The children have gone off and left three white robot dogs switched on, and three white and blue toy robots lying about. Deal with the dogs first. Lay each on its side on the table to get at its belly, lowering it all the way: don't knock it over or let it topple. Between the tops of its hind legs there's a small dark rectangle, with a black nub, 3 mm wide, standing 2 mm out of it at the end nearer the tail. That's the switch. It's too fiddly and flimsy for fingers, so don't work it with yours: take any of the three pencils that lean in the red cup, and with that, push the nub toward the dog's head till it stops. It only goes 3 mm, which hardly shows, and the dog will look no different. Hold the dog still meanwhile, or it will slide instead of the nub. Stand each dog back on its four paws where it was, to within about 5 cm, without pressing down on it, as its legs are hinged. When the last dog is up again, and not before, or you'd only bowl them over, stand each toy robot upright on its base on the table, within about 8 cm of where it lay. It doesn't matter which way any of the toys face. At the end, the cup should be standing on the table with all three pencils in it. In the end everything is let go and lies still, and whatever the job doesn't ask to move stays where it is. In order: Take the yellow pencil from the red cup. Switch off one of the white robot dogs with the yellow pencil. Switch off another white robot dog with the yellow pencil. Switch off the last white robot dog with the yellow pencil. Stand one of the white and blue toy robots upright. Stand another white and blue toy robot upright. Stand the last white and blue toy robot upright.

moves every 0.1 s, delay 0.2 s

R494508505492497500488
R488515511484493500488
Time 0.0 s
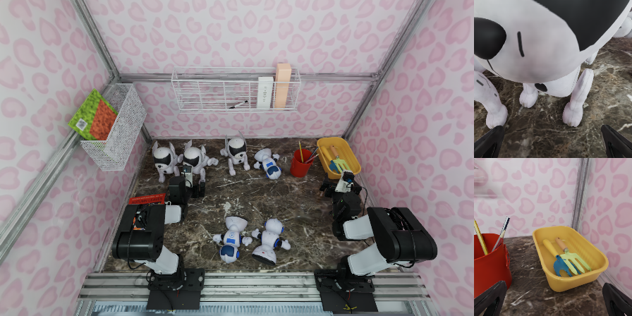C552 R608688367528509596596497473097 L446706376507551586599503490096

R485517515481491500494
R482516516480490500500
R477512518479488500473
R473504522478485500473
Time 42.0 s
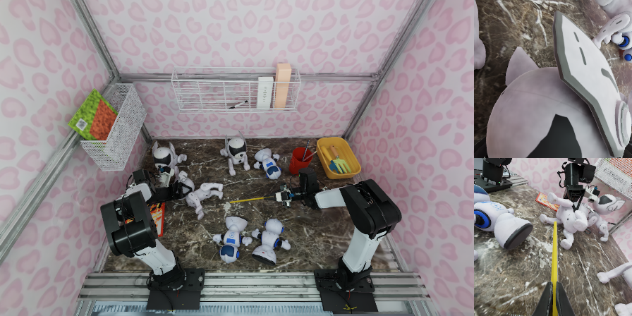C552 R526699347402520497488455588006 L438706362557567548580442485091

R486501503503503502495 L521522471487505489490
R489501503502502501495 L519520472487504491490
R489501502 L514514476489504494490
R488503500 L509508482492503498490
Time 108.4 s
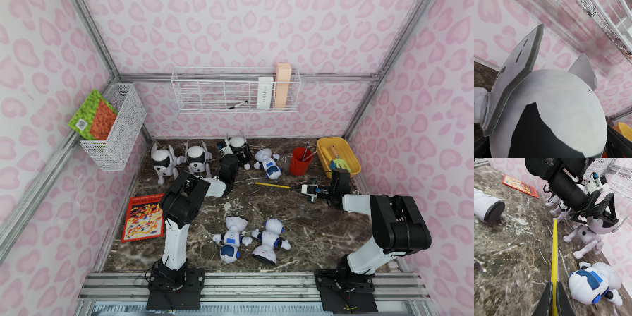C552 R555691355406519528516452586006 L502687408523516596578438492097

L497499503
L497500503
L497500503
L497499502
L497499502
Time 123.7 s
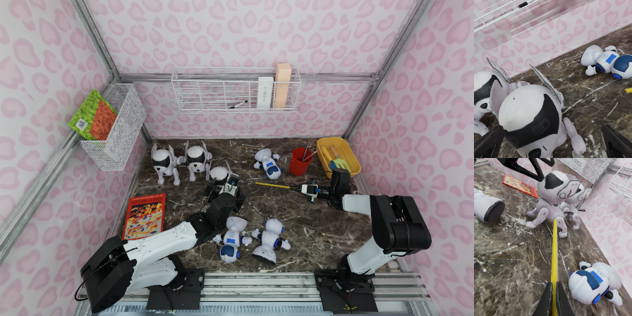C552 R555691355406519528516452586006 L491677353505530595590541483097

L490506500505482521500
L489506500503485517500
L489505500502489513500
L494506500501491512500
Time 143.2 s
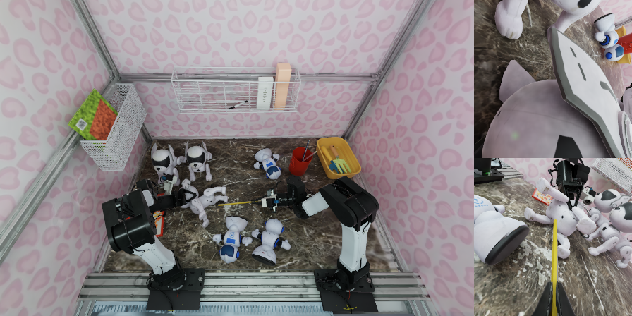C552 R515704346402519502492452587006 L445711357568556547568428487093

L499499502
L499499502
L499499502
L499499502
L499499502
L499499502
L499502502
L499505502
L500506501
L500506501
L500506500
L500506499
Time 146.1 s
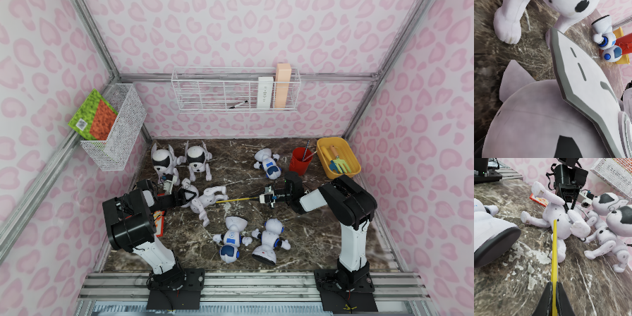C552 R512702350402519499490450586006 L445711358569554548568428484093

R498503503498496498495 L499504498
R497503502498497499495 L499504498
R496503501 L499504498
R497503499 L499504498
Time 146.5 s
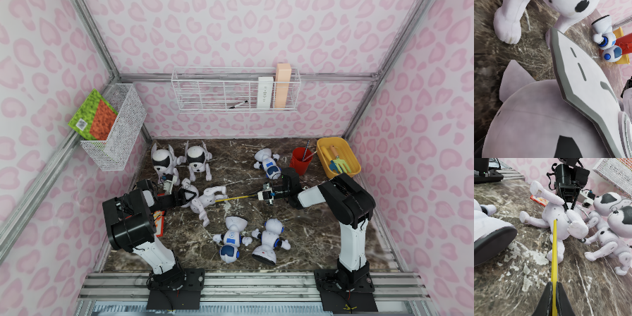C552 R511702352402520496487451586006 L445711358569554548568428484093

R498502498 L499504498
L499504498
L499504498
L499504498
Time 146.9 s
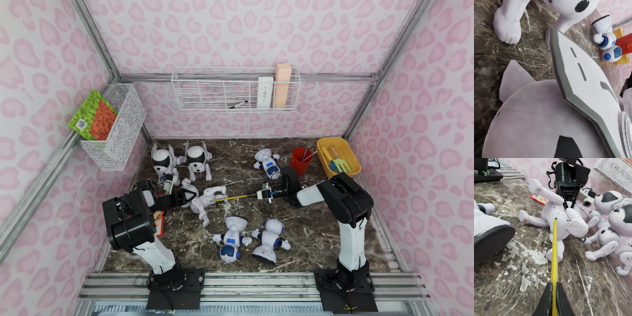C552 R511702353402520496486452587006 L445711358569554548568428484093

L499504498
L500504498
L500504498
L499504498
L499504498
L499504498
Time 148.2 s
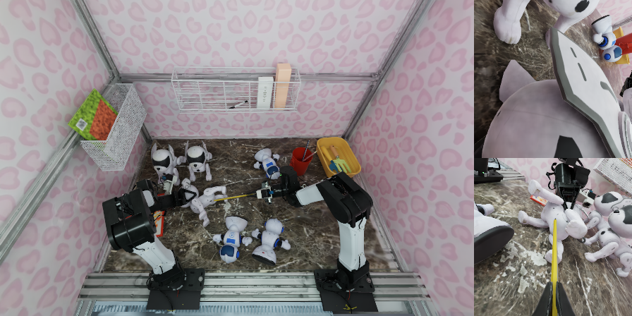C552 R510702354402520495486452586006 L445711358569554548568428484093

R495502502 L499504498
R497502501 L499504498
R498503501 L499504498
R499503501 L499504498
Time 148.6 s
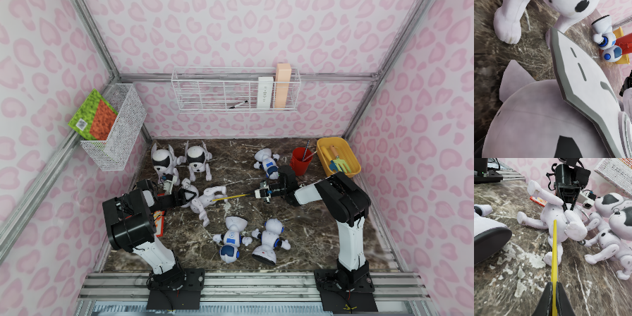C552 R508702354402519494485451586006 L445711358569554548568428484093

R499503501 L499504498
R499502501 L499504498
R499502501 L499504498
R499501502 L500504498
R500501502 L499504498
L499504498
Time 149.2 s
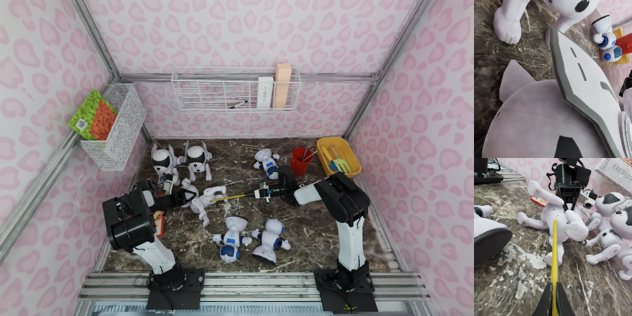C552 R508702354402520494485453587006 L445711358569554548568428484093

R499501501 L499504498
R497501500 L499504498
R495501500 L499504498
R494500501 L499504498
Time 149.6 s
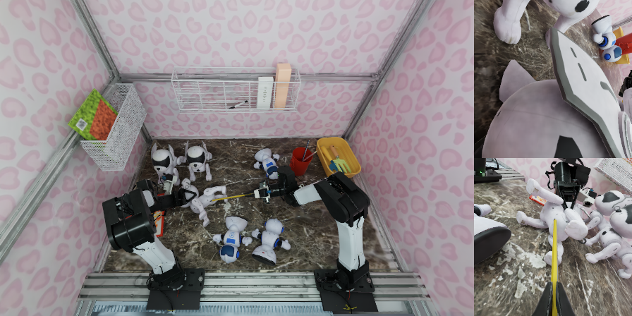C552 R508703354402520494485453587006 L445711358569554548568428484093

R493499501 L499504498
R491498501 L499504498
R488496499 L501503498
R485495497 L503504497
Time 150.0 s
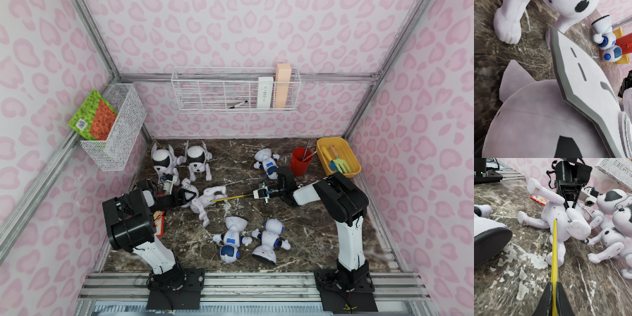C552 R507703353402520494485454588006 L445711358569554548568428484093

R482493496503500500495 L505503497
R480492495503500501495 L506503497
R479492494504500501495 L507503497
R478490493504500501495 L509503496
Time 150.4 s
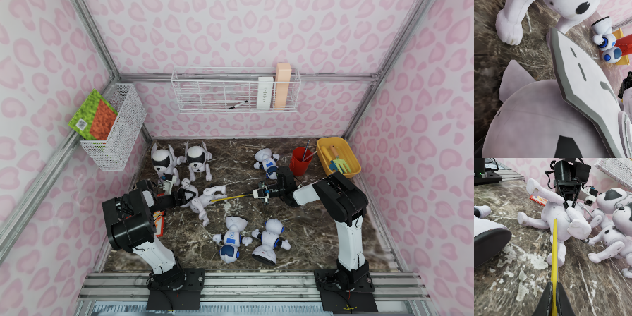C552 R507703354402521495486455588006 L444711358568554549568428484093

R476490491504499501495 L511503495
R475489490505498501495 L513503494498502500490
R476489490505498501495 L513503494497503500490
R477489490505498501495 L513503493497503500490
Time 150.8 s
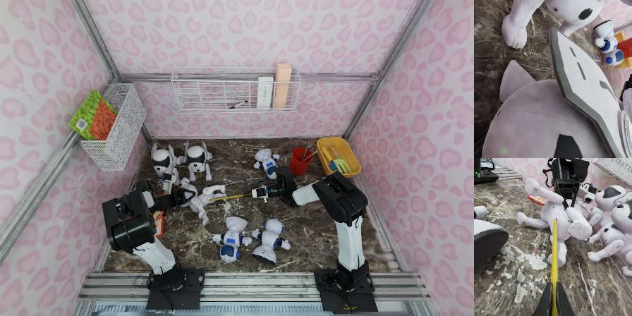C552 R506704354402521496487456589006 L443711359567554551569429486093

R477489489505497501495 L514504493497504500490
R477488489505497502495 L514503492497504500490
R478488489505497502495 L514503492497504499490
R478489489505497502495 L515504492497504499490
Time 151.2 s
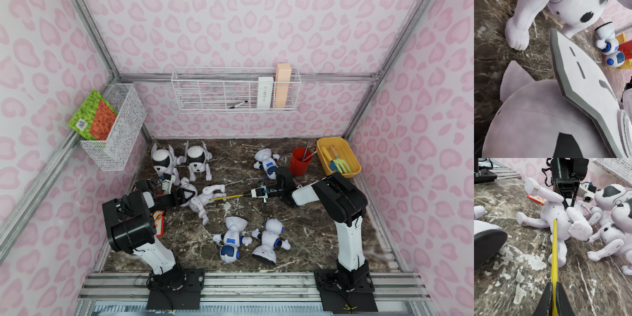C552 R506704354402521497487457589006 L443711359566554552569429486093

R478488489506497502495 L515504492497504499490
R478488489506497502495 L515503492497505499490
R478488489506496502495 L515503491497505499490
R478488489506496502495 L515504491497505499490
R475488488506496502495 L516503491497505499490
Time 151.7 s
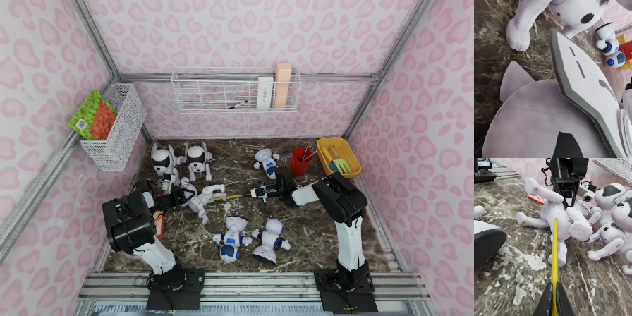C552 R506704354402522497488457589006 L443711359566554552570430486093

R472487487506496502495 L518503491497505499490
R469486486506496502495 L519504491497505499490
R466486485506496502495 L520503490497505499490
R468486485506496502495 L521504489496505498490
R470486485506496503495 L522504488496506498490
R472486484506495503495 L524504487496507497490
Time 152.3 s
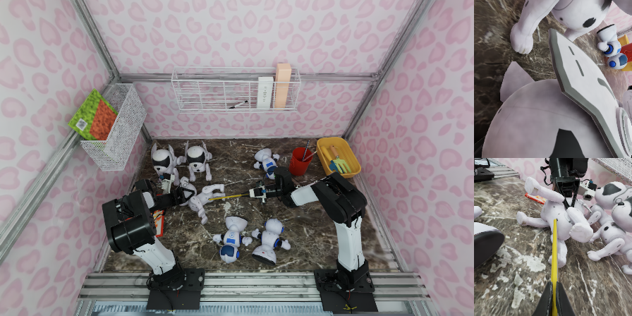C552 R504704354403523498489457590006 L442711360564555554571431487093

R472486484506495503495 L524504487496507497490
R478487486506495503495 L520504487495507497490
R484489488506495503495 L517504487495507497490
R490490490506495503495 L513504488495507497490
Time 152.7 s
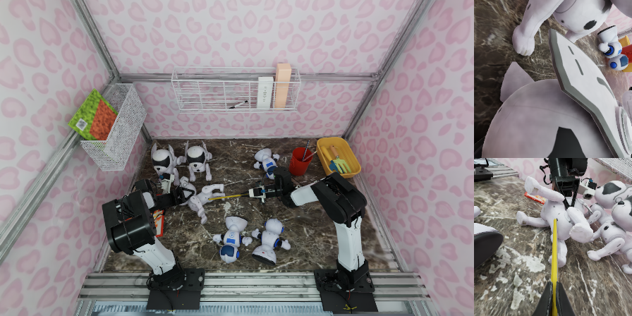C552 R504704355403523498489458590006 L442711360564555554571431487093

R496492491506495503495 L510504488495507497490
R501493493506495503495 L511504487496507497490
R508495495506495503495 L511504487495505497490
R513496496505495503495 L511504487495504497490
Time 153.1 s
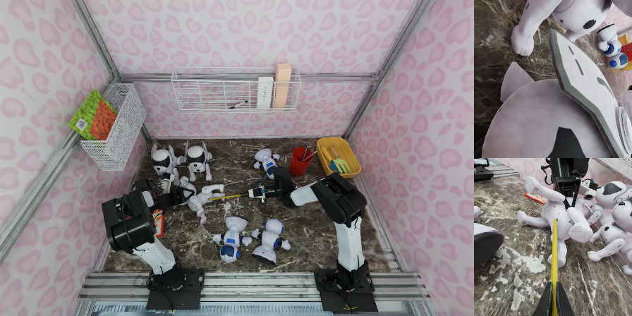C552 R504704354403523498488456589006 L442711360565555552571431485093

R516496497504496503495 L511504488495504497490
R517498496503497502495 L510504489495503497490
R516498495502497502495 L509504490495503497490
R514496492503497502495 L508504491495502498490
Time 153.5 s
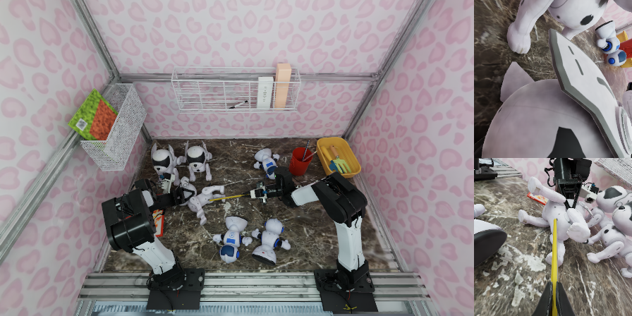C552 R506704354402522497487454588006 L442711360566555551570431483093

R513494491503497502495 L507504492495501498490
R513492491503497502495 L505503493495500498490
R513489493503497502495 L503503494495500498490
R511486494504497503495 L502503495495499498490
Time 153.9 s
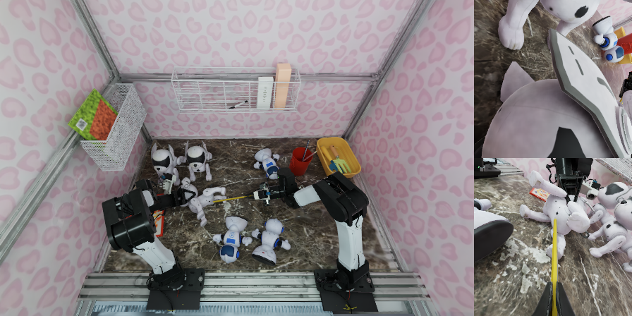C552 R509706353403523496486455588006 L444711359568554550569430481093

R508486494504497503495 L502504495495499498490
R506487494503497503495 L502503495495499498490
R505488494503497503495 L502503496495499498490
R505488495503497503495 L502504496495499498490
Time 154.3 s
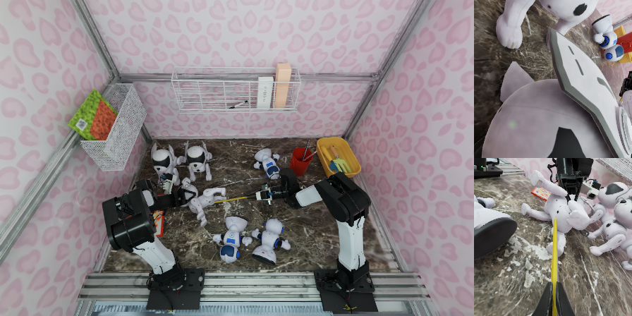C552 R511706353403522496486455588006 L444711358568554549569430481093

R505488495503498502495 L502503496495498498490
R504489497503498502495 L501503496495498498490
R502492498502499502495 L501503496496498498490
R501498499 L502503496496498498490
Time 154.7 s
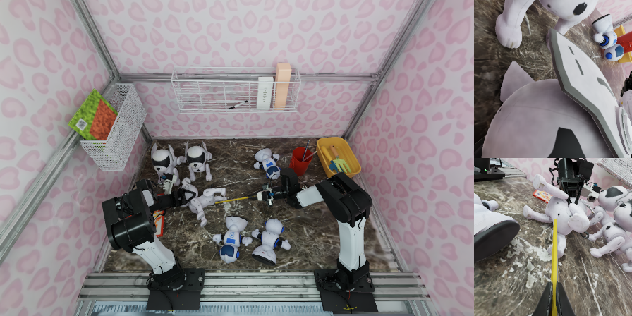C552 R512703352402520495486452587006 L444711358568554549569430481093

L502504496495498498490
L501503496495498498490
L501503496496498498490
L502503496496498498490
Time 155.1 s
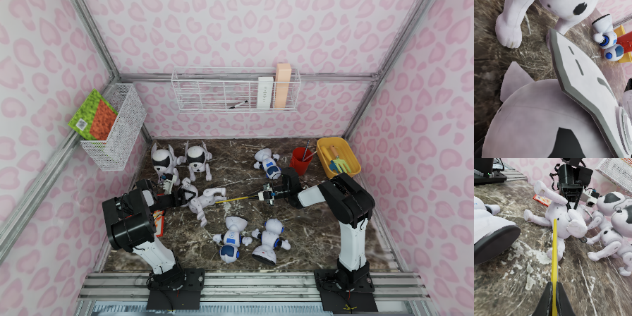C552 R512703351402520494485452587006 L444711358568554549569430481093

L502503496495498498490
L502504496495498498490
L502504496496498498490
L501503496496498498490
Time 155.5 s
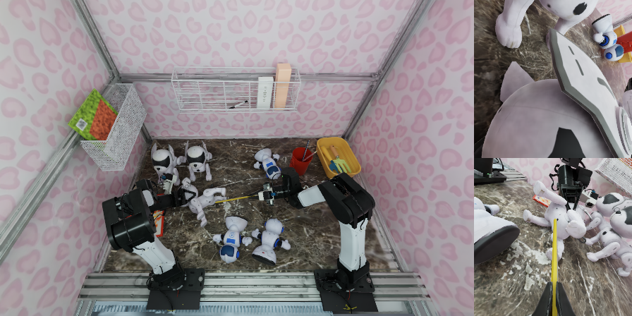C552 R512702352402520495486451586006 L444711358568554549569430481093

R500502500 L501504496495498498490
R513503492498498498495 L502503496496498498490
R526503485497496498495 L502503496496498498490
R527502483497496498495 L501503496496498498490
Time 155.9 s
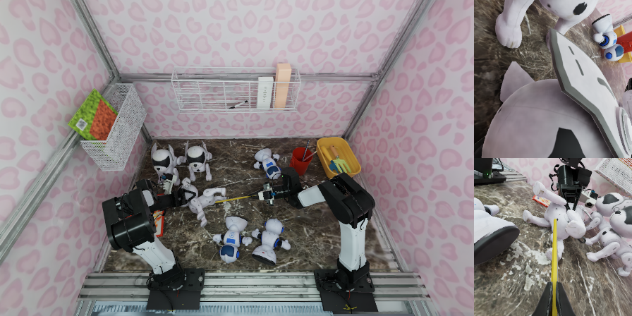C552 R514703351402520494485453587006 L444711358568554549569430481093

R531491485498495499495 L501503496496498498490
R533485487499495500495 L501503496496498498490
R539483487497495500495 L502503496496498498490
R530488488497495500495 L502503496496498498490
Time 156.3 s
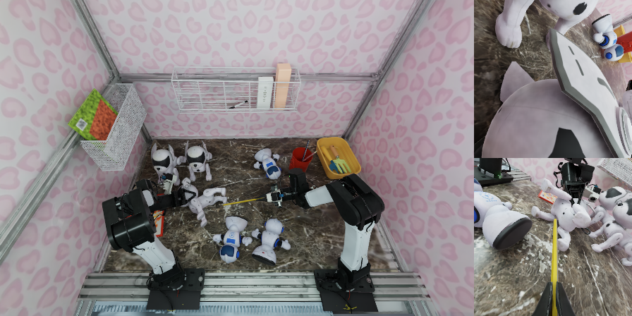C552 R524701349403522493484455588006 L444711358568554549569430481093

R534483492496497499495 L503490494496499498490
R541473499498499498495 L505476492496501497490
R541463513502503492495 L505461489495500498490
R537460523504506486495 L503447492497498499490
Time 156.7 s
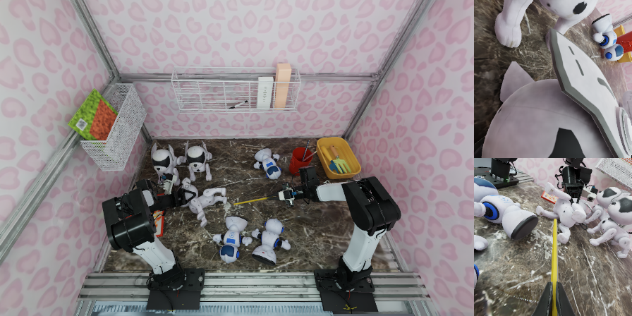C552 R537697352403524496485456589006 L445710355569557544568428485093

R526463520504507481495 L499434501504496505490
R522467518503508476495 L495423512512494510490
R525467516502510474495 L495424516517493516490
R529465516503512473495 L497429515518491520490
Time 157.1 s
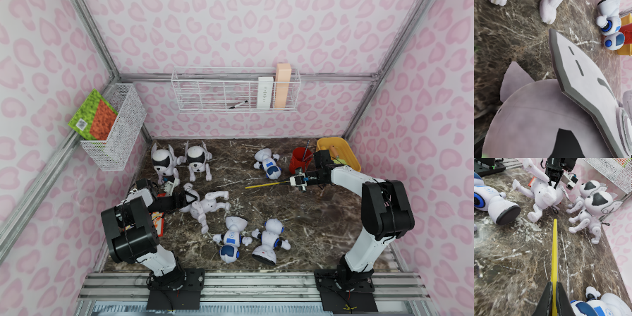C552 R545684361407536505486451586006 L447702349566565538572430494093

R532466513503512472495 L499434516520490522490
R533467509503512472495 L498434520523490524490
R533469507503512472495 L497434528527490524490
R534471505503512472495 L497432535530491525490
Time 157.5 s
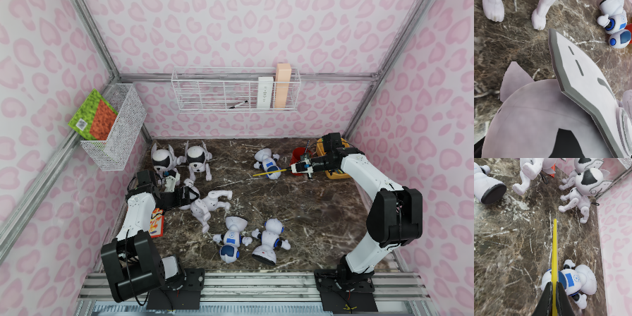C552 R553671369419556520484447583006 L451691345549577541585448494093

R534472504503512472495 L499430543533492524490
R526482499501509479495 L496435543531492517490
R517492494499506486495 L492439543530492508490
R519492496499507485495 L495432547534493509490
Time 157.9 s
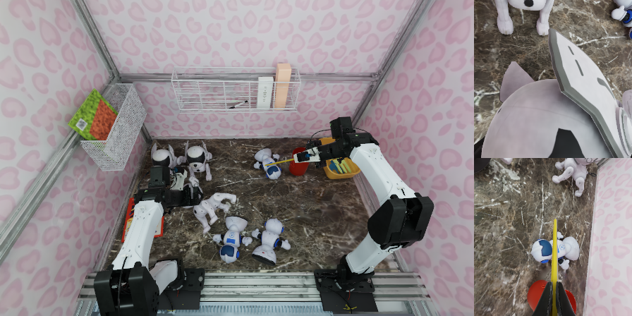C552 R561661374437571533481446582006 L454687345529584545596472490093

R514490497500505488495 L498432546534495507490
R511488498501503491495 L501431545534497504490
R506496496499502494495 L498433542532497499490
R504499494498501496495 L497435540531496497490
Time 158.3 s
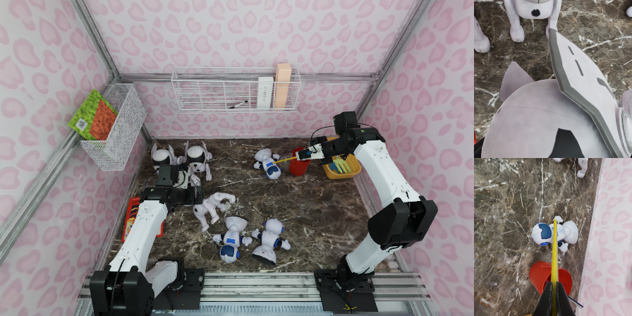C552 R565659374447576536480447583006 L453686347519586548598483491093

R502498495499500497495 L499435539531497496490
R510488500502504491495 L508431546534498503490
R518478506505507484495 L517434551534499511490
R522473510507509481495 L525445554531500516490
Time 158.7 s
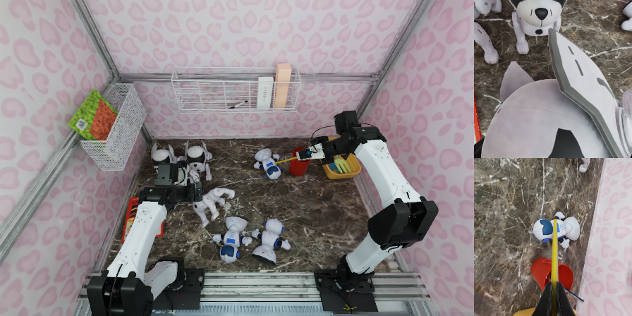C552 R567658374452579538480448583006 L454676352516578561599487491093

R524479509505511479495 L527455554529498518490
R521495506500510482495 L517463549525495514490
R521502507498510482495 L516464550525493514490
R521502507499510481495 L519460552527493514490
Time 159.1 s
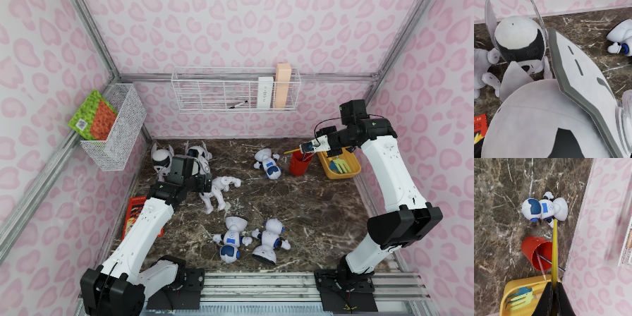C552 R573648377468581549477443579006 L463671359508571570599504484093

R518500507500509483495 L519460551527493512490
R516500507500509482495 L523463553527494512490
R516501508500509480495 L522464554526494513490
R514503508499508482495 L519465551525494511490
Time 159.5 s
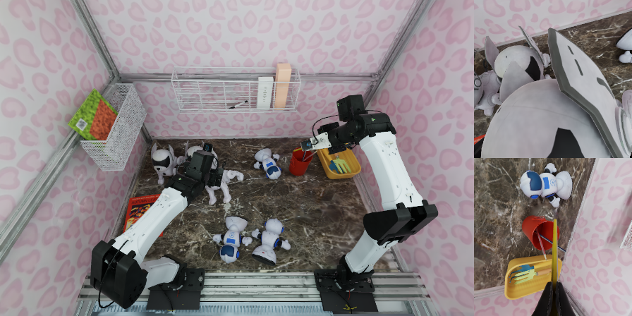C552 R578646379488585552475447581006 L470669369495563577596524487093

R509504509499507484495 L521465551525494511490
R505504509500506485495 L521465551526493512490
R502503509500504487495 L520465549525493510490
R501504506500503491495 L521467550525493511490
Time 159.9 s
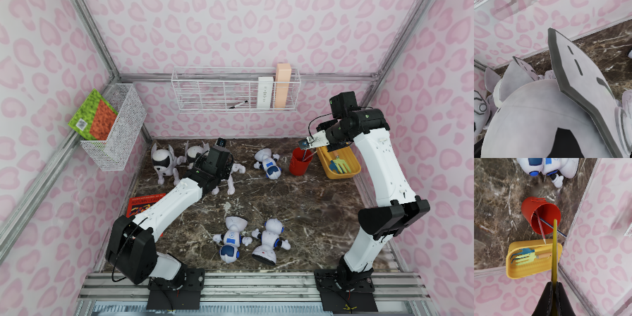C552 R579646381503585552472450582006 L477669381485554583591540490093

R503504504499502494495 L521467549525492511490
R504504502499502496495 L519467546524492510490
R502503503 L520470545524491509490
R501503503 L520473544524490510490
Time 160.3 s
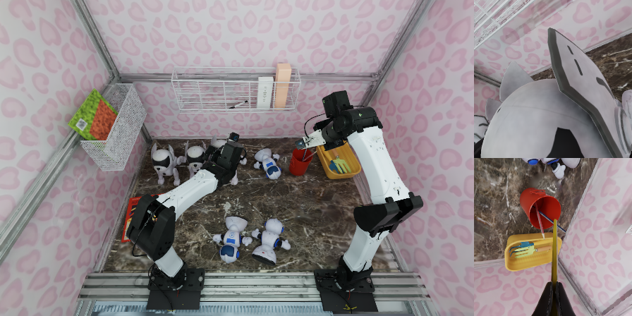C552 R580646382508585552470452583006 L484669392477543587584554496093

R500503503 L516473537523491507490
R500504502 L515480533521491506490
R499503501 L513484528519492504490
R499501501 L511482525519492502490
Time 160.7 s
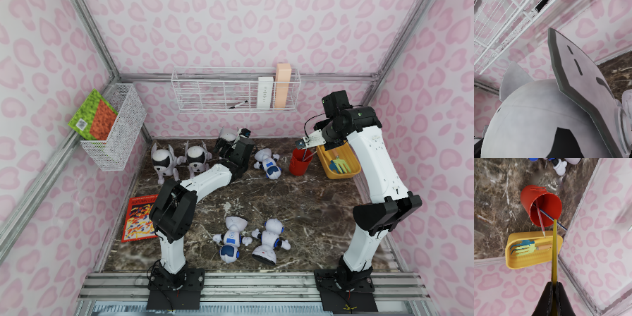C552 R580647382509585552470453583006 L490671401470533589577564502093

L509487517517494498490
L506489510515495496490
L505490508514496495490
L503488506513496494490
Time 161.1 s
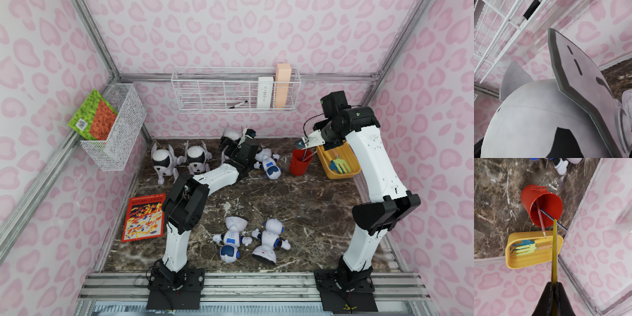C552 R580647383510585551470453583006 L492674406466527590573568507093

L502492505512496495490
L501494504511496496490
L501496503510496496490
L501500502509496497490
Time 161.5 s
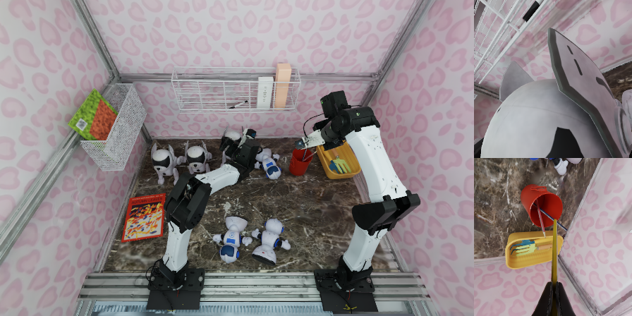C552 R580647383510585552470453583006 L493675407466525591574567509093

L500501501508497497490
L500503501508497497490
L500501501508497497490
L501498502509497496490
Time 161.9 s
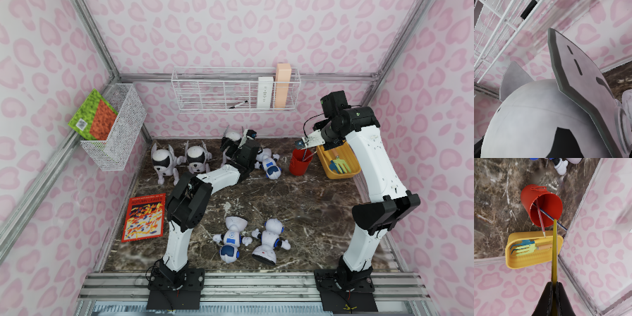C552 R580647383510585552470453583006 L493676407466526590573567509093

L501495502509497496490
L501494502510497496490
L501494502509497496490
L501494502509497496490
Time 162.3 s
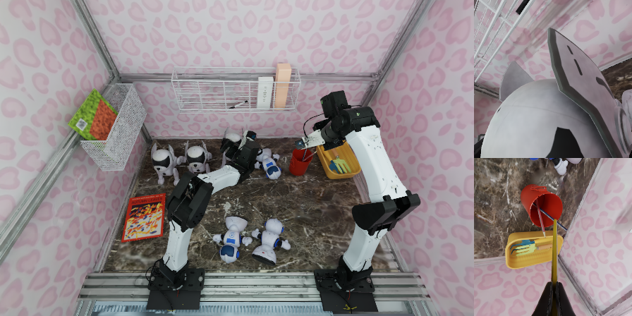C552 R580647383510585552470453583006 L493677407466525590573568509093

L501494502509497496490
L501491502508498496490
L501488503508498496490
L501486503507499496490
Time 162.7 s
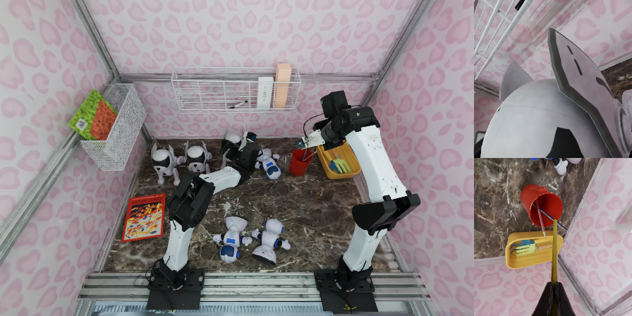C552 R580647383510585552470453583006 L493679407464524590573568511093

L501488503506499496490
L502492502504500497490
L502495502
L502498501
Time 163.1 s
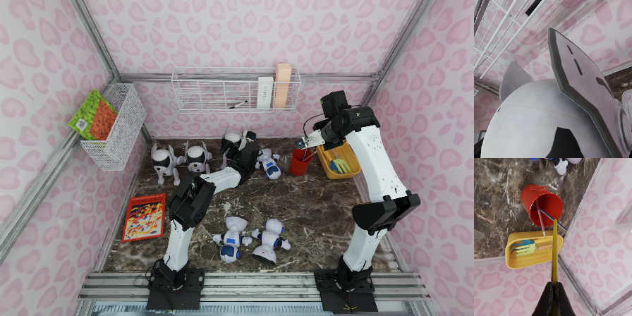C552 R580647383510585552470453583006 L493676408463520591575565516093

hold
hold
hold
R498507504497499496495 L501507501
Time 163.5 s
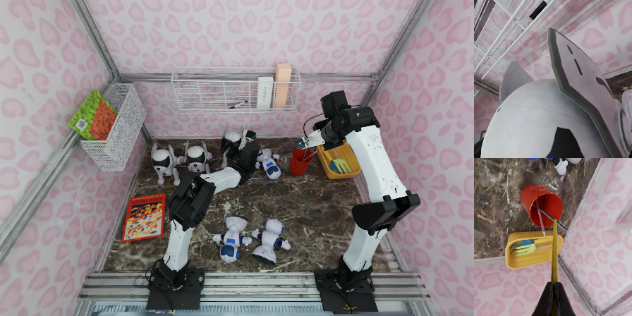C552 R580647383510585552470453583006 L493676408463519591575564517093

R496514509495499491495 L501513501
R491521515494499490495 L500520501
R488527518493499490495 L500525500
R491529515494500493495 L499525499
R495528512495501496495 L500521499
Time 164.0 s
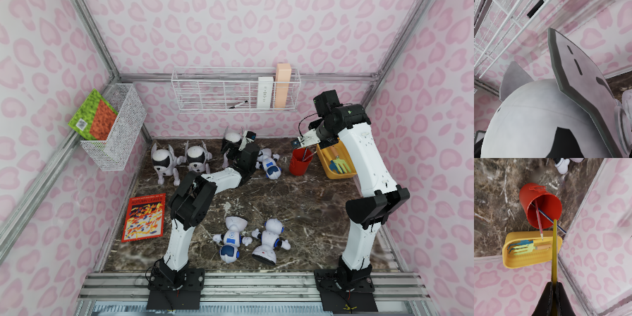C552 R576653388515587548465460585006 L493680408463519591575564517093

R498529508495502497495 L500516499
R497532509495502498495 L500513500
R497538510494502498495 L500512500
R496540510494502498495 L500512499
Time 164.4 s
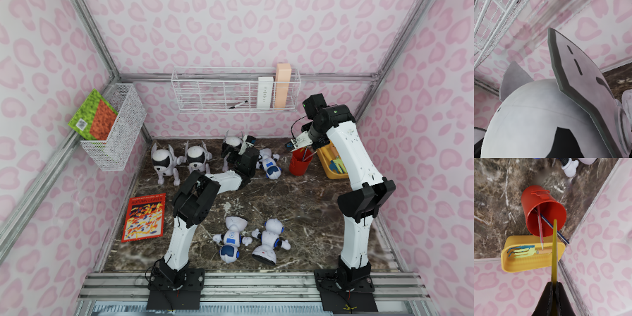C552 R575659390517588544465464586006 L493684408463519591575564517093

R496537509494502498495 L499510499
R496533509495502498495 L499508499
R497530509495502498495 L499506499
R498530508495502498495 L499506499
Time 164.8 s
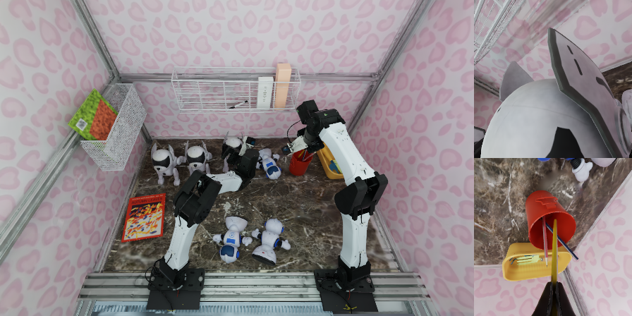C552 R574670393519591537466471589006 L493686408463519591575564517093

R499528508495501498495 L499507499
R500523507497501499495 L500506499
R500518506497501499495 L500505500
R501512505 L500503500
